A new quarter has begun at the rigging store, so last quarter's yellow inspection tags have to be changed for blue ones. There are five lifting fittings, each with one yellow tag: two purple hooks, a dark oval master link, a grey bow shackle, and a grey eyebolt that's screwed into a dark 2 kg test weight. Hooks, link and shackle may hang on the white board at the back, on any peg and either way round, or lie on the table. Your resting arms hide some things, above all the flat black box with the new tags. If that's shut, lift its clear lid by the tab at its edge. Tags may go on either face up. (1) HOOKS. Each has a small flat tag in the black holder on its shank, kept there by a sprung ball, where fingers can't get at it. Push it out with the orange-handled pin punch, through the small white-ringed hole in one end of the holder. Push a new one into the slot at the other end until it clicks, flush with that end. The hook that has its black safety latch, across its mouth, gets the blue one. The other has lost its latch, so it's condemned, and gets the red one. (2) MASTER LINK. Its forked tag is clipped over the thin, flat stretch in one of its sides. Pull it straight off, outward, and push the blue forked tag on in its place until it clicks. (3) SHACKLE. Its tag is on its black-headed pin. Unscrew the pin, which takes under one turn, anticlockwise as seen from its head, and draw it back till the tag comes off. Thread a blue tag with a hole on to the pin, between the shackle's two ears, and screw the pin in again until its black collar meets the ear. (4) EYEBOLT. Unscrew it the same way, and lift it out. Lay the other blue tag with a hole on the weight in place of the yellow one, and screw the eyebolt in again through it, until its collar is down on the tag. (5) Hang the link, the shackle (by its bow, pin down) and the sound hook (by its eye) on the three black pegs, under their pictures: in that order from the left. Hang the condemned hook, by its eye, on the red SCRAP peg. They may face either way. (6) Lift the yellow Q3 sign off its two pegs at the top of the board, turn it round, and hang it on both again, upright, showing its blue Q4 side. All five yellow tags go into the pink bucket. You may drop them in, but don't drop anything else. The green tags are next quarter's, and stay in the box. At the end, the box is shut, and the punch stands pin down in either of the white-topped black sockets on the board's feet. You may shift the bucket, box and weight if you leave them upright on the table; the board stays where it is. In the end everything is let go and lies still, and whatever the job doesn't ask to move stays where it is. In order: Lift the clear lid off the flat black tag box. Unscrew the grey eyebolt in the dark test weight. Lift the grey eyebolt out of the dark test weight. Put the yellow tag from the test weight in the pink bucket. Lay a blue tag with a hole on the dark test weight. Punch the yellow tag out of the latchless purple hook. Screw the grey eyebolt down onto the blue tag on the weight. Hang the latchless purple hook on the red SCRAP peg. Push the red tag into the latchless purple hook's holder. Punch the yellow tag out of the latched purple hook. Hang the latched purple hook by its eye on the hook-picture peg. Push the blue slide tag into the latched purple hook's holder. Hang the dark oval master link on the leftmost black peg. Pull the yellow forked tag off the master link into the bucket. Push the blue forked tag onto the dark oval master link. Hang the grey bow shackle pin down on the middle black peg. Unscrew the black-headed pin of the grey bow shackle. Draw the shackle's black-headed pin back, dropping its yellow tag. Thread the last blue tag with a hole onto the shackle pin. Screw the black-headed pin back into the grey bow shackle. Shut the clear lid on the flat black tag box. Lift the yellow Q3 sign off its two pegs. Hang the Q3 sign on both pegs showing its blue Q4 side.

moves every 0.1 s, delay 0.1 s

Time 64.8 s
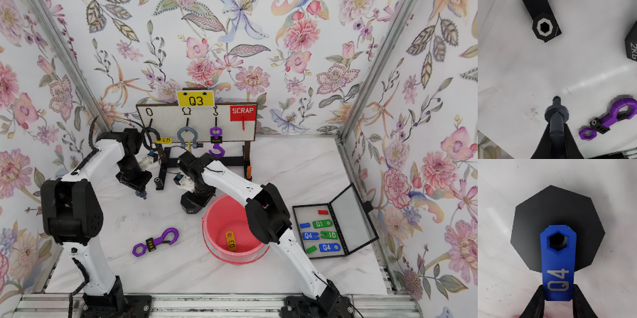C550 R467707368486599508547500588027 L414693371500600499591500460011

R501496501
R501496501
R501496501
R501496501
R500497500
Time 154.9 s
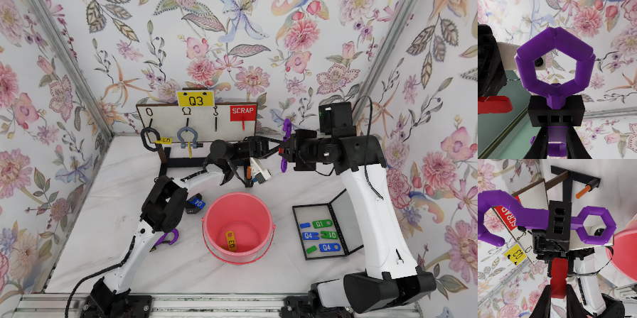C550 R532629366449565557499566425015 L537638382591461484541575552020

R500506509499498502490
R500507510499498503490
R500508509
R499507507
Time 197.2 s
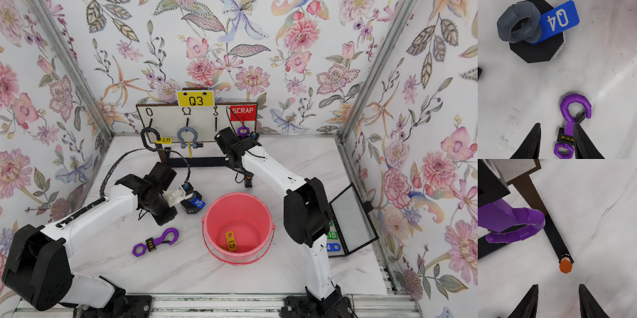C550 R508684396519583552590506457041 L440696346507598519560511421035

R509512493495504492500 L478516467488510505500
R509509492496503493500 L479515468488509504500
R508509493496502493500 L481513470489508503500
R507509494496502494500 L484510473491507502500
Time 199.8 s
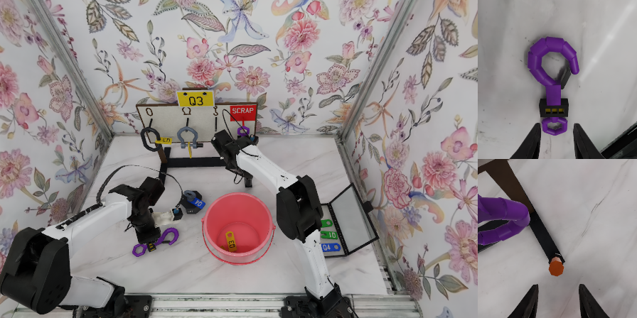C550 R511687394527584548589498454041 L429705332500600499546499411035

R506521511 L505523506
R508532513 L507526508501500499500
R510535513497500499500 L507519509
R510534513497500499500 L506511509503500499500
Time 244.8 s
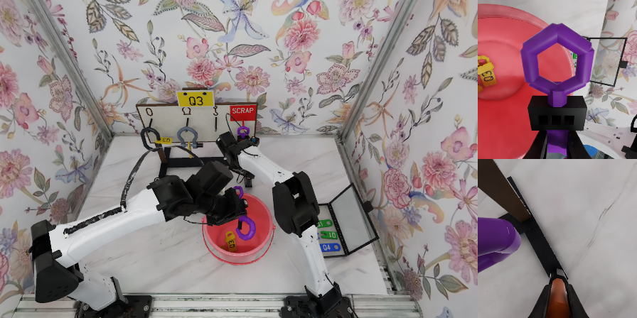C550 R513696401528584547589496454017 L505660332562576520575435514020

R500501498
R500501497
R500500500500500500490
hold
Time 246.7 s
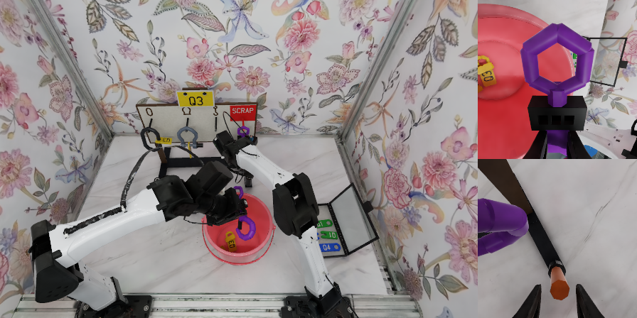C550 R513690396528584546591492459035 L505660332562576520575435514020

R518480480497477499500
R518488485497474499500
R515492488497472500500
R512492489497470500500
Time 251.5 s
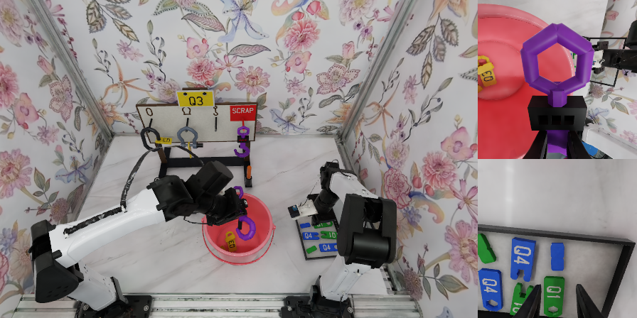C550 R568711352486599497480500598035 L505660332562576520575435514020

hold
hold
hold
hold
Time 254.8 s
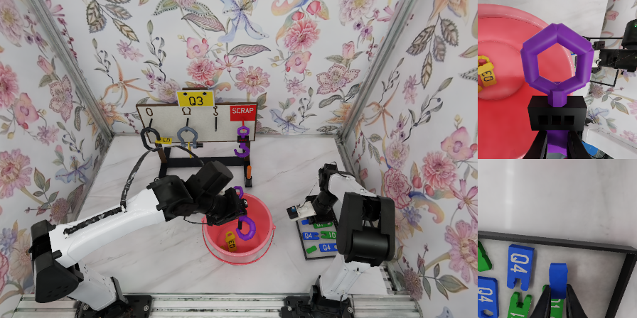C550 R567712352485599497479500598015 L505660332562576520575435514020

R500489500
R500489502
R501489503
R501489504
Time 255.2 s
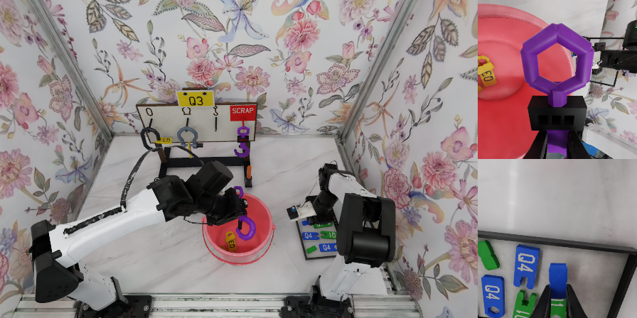C550 R566711351484599495479502598015 L505660332562576520575435514020

R502491504
R501495502
hold
hold
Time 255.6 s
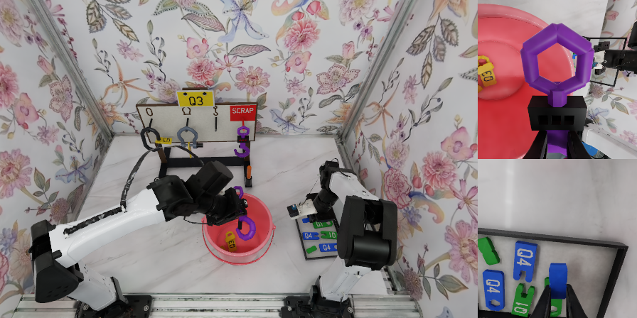C550 R566709352485599497479499598015 L505660332562576520575435514020

hold
hold
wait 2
R495491499502499502490 L497498502502503498490
R491482497503497504490 L493495504503505496490
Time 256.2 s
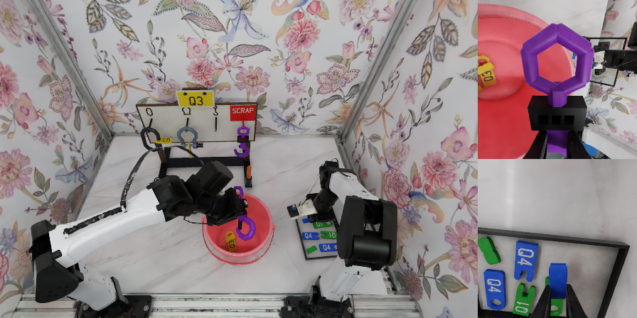C550 R566709352486599497479500598015 L505660332562576520575435514020

R484470495505495507490 L489493503506508493490
R478462493506493510490 L487488504508511491490
R474459492507492512490 L489485502510513489490
R471460490506491513490 L491484501512514489490
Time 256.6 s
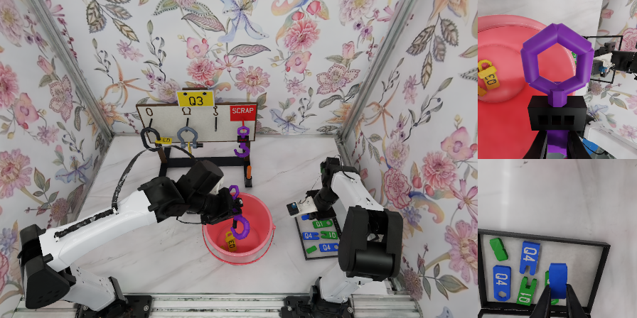C550 R562698351481598504476491597015 L501659333567571519571430507020

R469461489506490514490 L492485500512515489490
R467462488506490515490 L492486499513515489490
R466463488507489516490 L492485499514515489490
R465463489507489516490 L491485498515515489490
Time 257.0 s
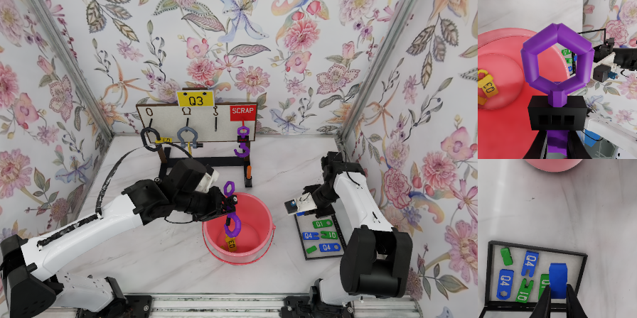C550 R554685348470595510470481593015 L496657333576563518565424493020

R466466491507489516490 L492485497515515489490
R464466491508489517490 L491485497516515488490
R462467491509488517490 L491485495517515488490
R466471493509489516490 L492486495516513490490
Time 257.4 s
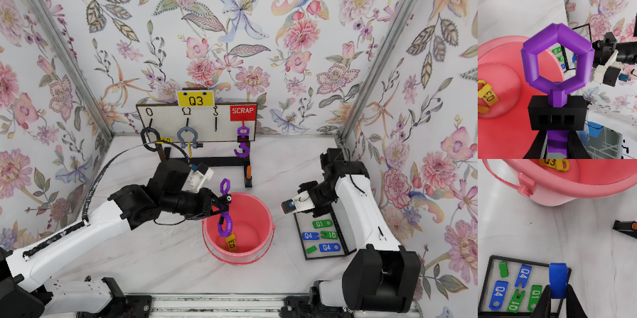C550 R545675345457589514464469588015 L492655332583554516556420478020

R464471494510489517490 L492484494518514489490
R462471495510489518490 L490484494520514489490
R466476496509490515490 L492488495517512490490
R464475498511489517490 L491487493519512490490
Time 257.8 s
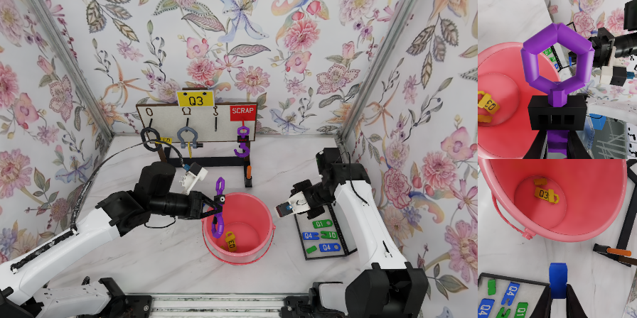C550 R535668341445582515460458581015 L487653331588544515547420462020

R461475499512489518490 L490487491521513489490
R468480501510491516490 L492489493518511491490
R464482501511491517490 L490488491520512491490
R461484501511490519490 L490487490523513490490
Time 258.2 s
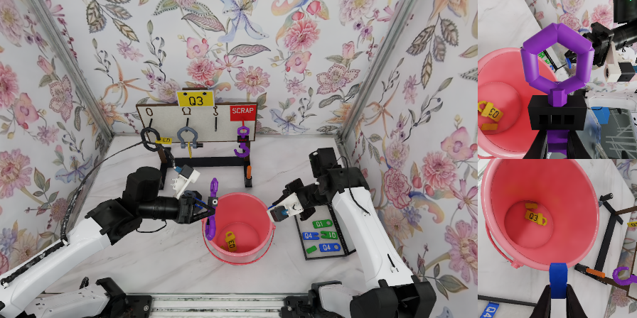C550 R526661339434573518458445572015 L484651328593535514537423447020

R454484499512488521490 L486491487525513490490
R451482501514488523490 L485491485527513490490
R451482503515488523490 L486490483529514490490
R450481505516488524490 L486491483529513490490
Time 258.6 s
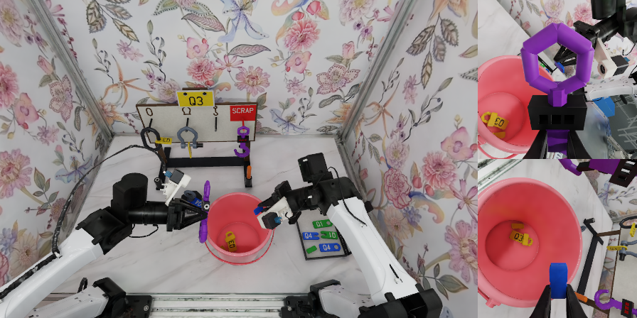C550 R513659336421560515459431561015 L478651325596525512526434430020

R450481507516487524490 L486493482530513491490
R450480507517487525490 L486495482530513491490
R450479507518487525490 L486497481530512492490
R451479506518487525490 L486499480530512492490
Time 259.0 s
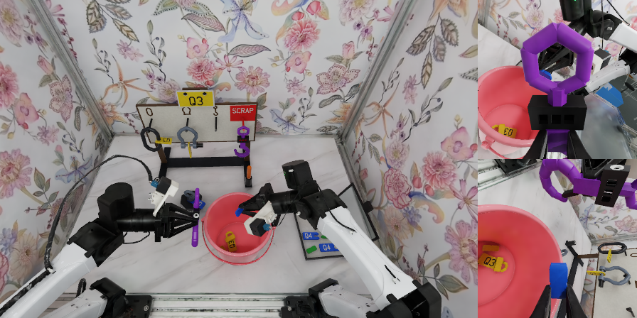C550 R499657334410542510467418547015 L473651320599514508514452414020

R451478507518487525490 L487501479530512493490
R451479508518487525490 L487502479530511493490
R452478508519487525490 L489502482526510494490
R453476506520487525490 L491502485523508495490
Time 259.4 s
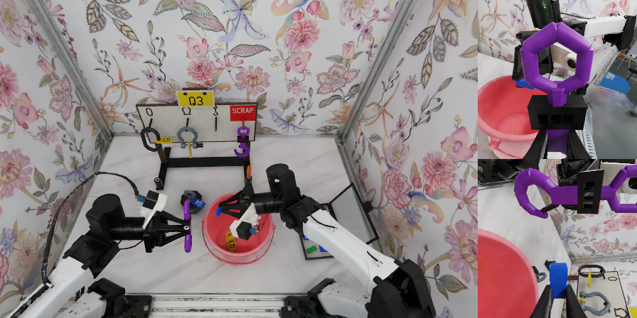C550 R484656335403524502478408533015 L468653315600506503505474403020

R468477504516490520490 L495499490516506497490
R472477502516491519490 L498499494510505498490
R475478501515491518490 L499500498506503500490
R474482500514491517490 L499501500503502500490
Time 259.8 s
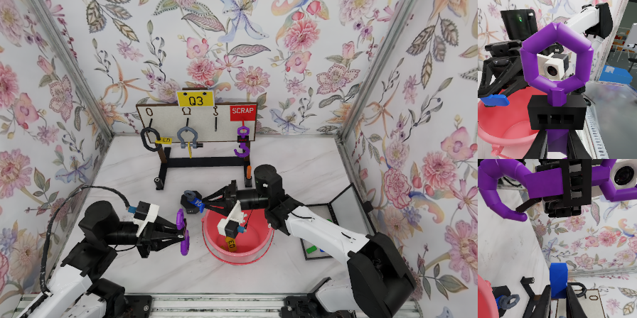C550 R474652336401509495490403521015 L467652312600503499500487401020

R482486501511494513490 L499502501
R488481496510495512490 L500502501
R490478493510496512490 L500502501
R490482491509496510490 L500502501
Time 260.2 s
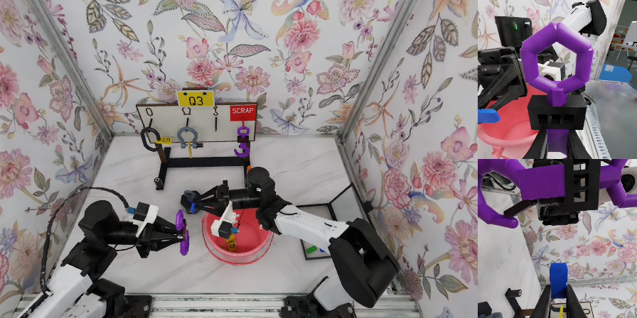C550 R469651335401502490497401515015 L467652312600503498499488401020

R491487492507497508490
R494491497506498507490
R496494497505499505490
R497496497504500504490
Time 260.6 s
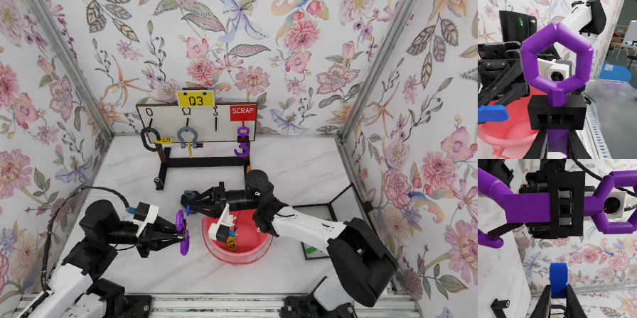C550 R467648332401498487501401511015 L467652312600503498498489401020

R498496494503500504490
R499496494503500504490
R501497496503501504490
R502496499503502504490
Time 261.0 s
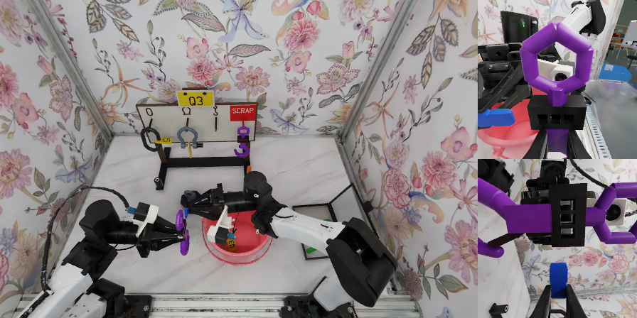C550 R466649330401498485500401512015 L467652312600503498498489401020

R502495500503502504490
R502493500504501504490
R502493499504501504490
R502493499504501504490
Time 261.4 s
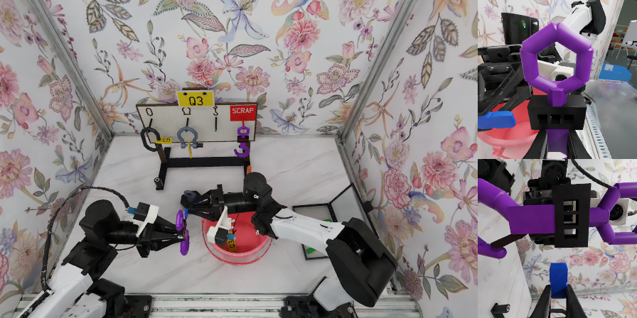C550 R466649330401498485500401512015 L467652312600503498498489401020

R502494499503501504490
R501495500503501503490
R500496500
R500498500
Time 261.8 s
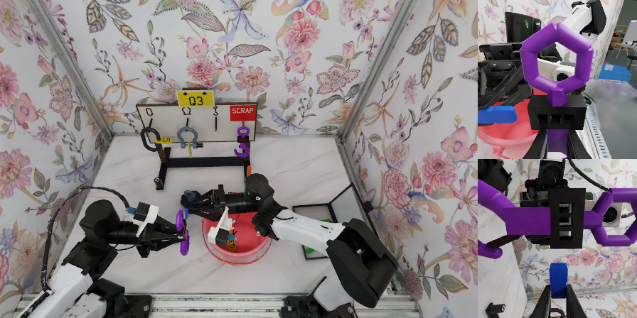C550 R467648330401495486503400509015 L467652312600503498498489401020

hold
hold
hold
hold
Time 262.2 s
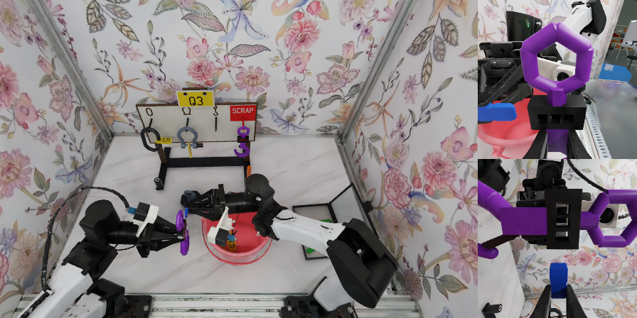C550 R467647330401495486504400508015 L467652312600503498498489401020

R499500498
R499498495
R499498496
R499499495
R498501495499501499490
R498503496
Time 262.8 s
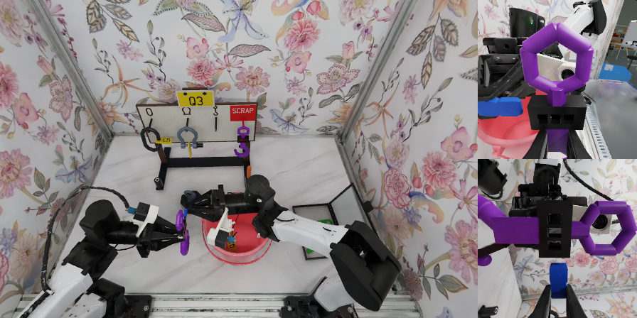C550 R466645328401493486506400507015 L467652312600503498498489401020

R499504499
R500505502
R500505502
R500505502
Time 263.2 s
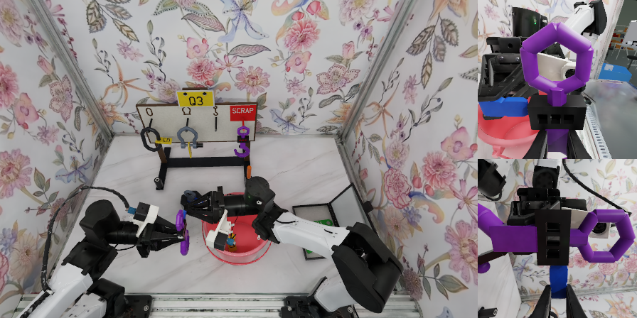C550 R466645327401493486506400507015 L467652312600503498498489401020

R500505502
R500504502
R500503501
R500502501
hold
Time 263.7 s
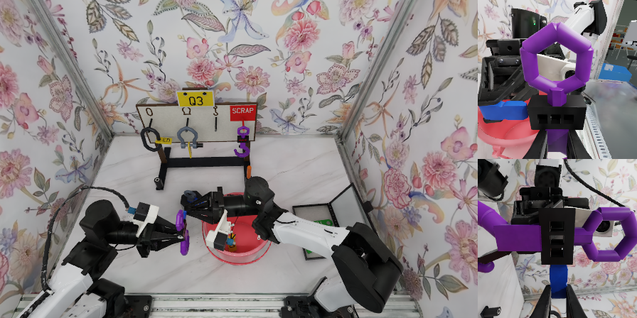C550 R466646327401495487504400509015 L467652312600503498498489401020

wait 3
R500499497
R500499494
R500499492
R500498493
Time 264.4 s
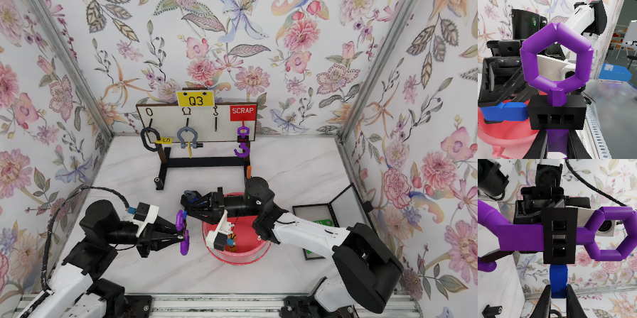C550 R466646326401495487504400508015 L467652312600503498498489401020

R499499495
R500500498
hold
R499500498
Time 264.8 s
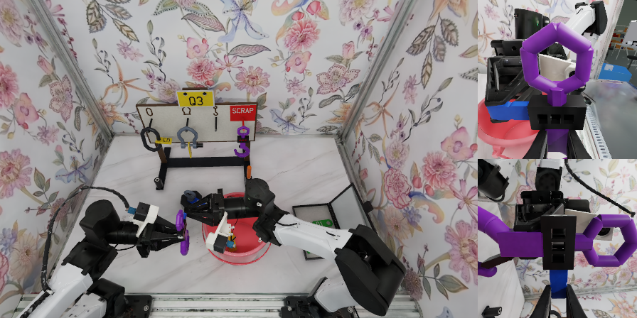C550 R466646326401495487504400508015 L467652312600503498498489401020

R499499498
R499499498
hold
hold
hold
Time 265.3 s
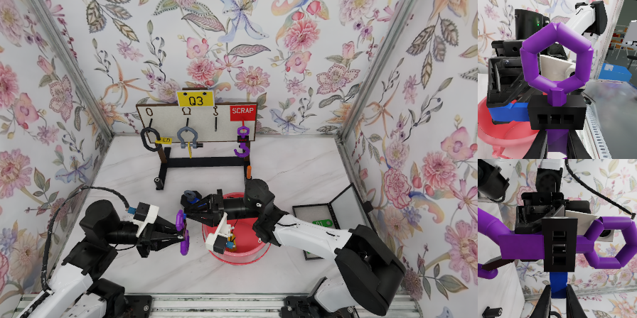C550 R466646325401495487504400508015 L467652312600503498498489401020

hold
R500499497
R500499495
R500499493
R500499492
R500499492
R500499493
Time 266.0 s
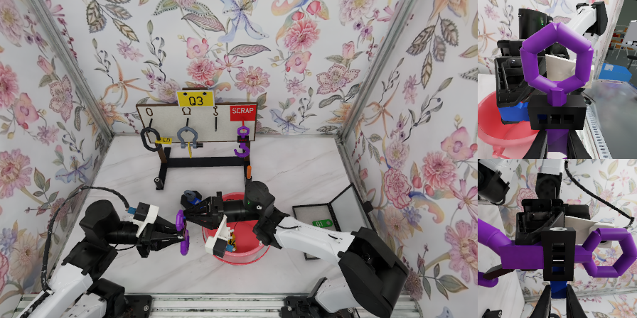C550 R466646322401495487504400508015 L467652312600503498498489401020

R500499495
R500500498
hold
hold
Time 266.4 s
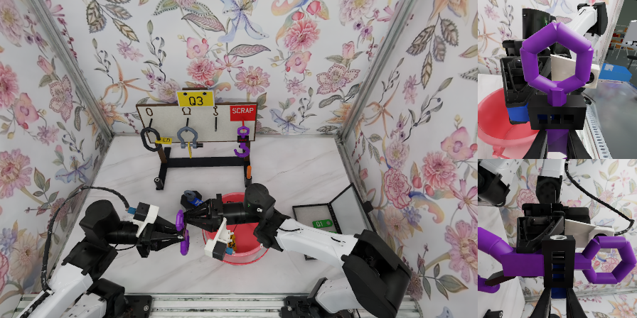C550 R466646321401495487504400508015 L467652312600503498498489401020

R500500499501500501524
R500499499501500501524
R500499499501500501520
R501498500
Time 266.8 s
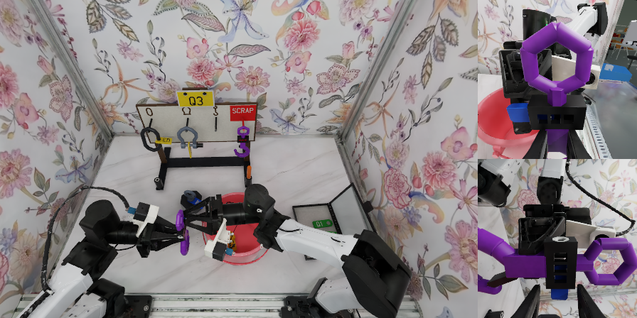C550 R466646321401495487504400509038 L467652312600503498499489401020

R501498501
R501498501
R506499502
R511500504500501500500
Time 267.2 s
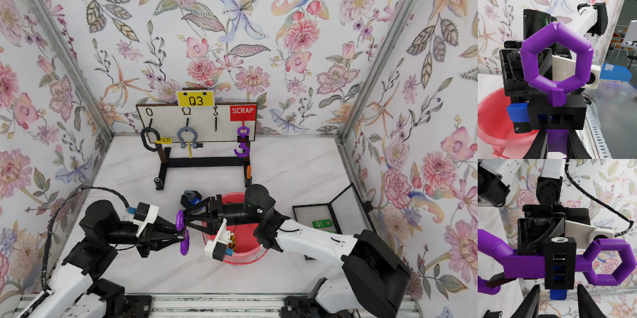C550 R466646321401494487505400508038 L467652312600503498499489401020

R516500503497501499500
R518499503494502498500
R513500499486502495540
R507503496478502492540
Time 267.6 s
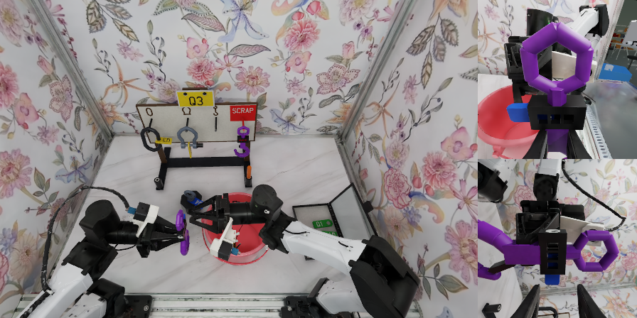C550 R471643322401493490506401508056 L467652312600503498499489401020

R502507496472503490528
R500509499469505489507
R499508500468506488500
R499506501468507488500
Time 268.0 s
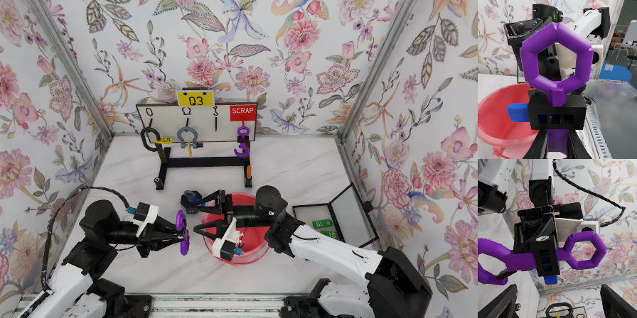C550 R472644320400499494500405530084 L467652312600503498499489401020

R499501501468507489500
R500499501468507490500
R500500501468507490500
R500501500468507490500
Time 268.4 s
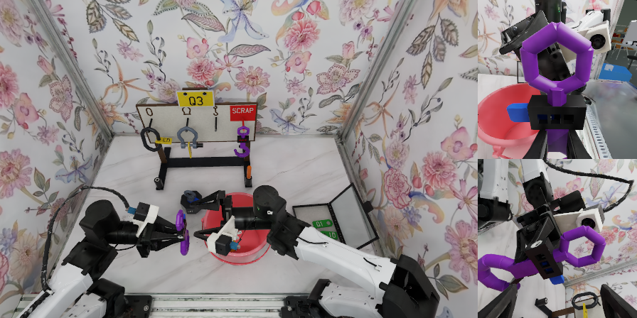C550 R472643319400506500495416554084 L467652312600503498499489401020

R500501499468507489500
R501500498469507490500
R501499498469507490500
R502500497469507490500
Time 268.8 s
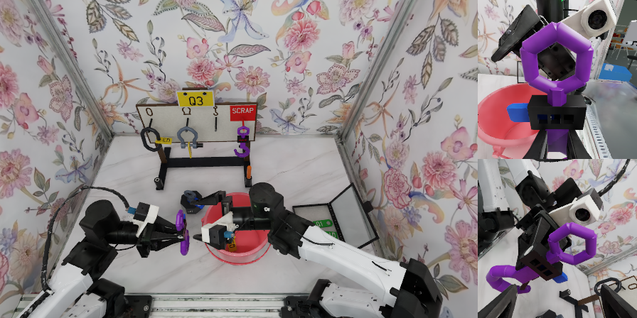C550 R472643319401515504493434575084 L467652312600503498499489401020

R502500497469507490500
R502500496469507490500
R502500495469507490500
R502500495468507490500
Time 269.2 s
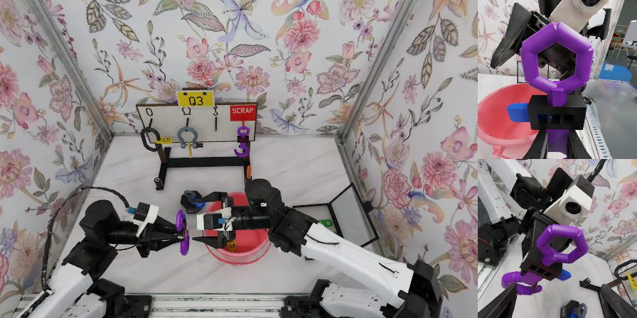C550 R473642318403524506494456589084 L467652312600503498499489401020

R502501495468507490500
R501503496468507489500
R500505496468506489500
R500506495468506489500
